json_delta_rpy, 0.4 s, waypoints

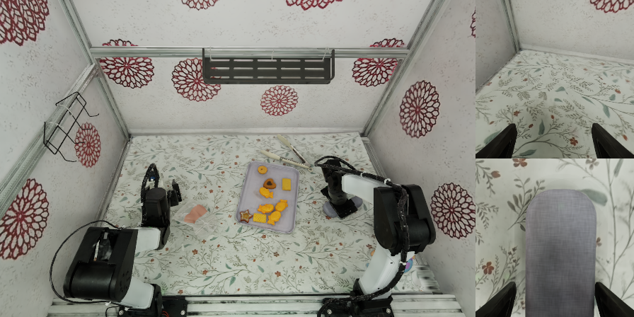R 352 -338 23, 19 -37 -91, -92 -38 -4, 82. L 384 321 114, 93 20 -30, 22 -98 4, 77. Camera -139 59 877, 65 -1 -76, -1 -100 0

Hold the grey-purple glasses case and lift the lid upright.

{"right": {"position": {"x": 5.2, "y": -15.0, "z": 0.7}, "rotation": {"roll": 10.1, "pitch": 7.8, "yaw": 0.1}}, "left": {"position": {"x": -18.4, "y": -131.6, "z": -3.7}, "rotation": {"roll": 2.4, "pitch": 4.9, "yaw": -15.6}, "grip": 0.82}}
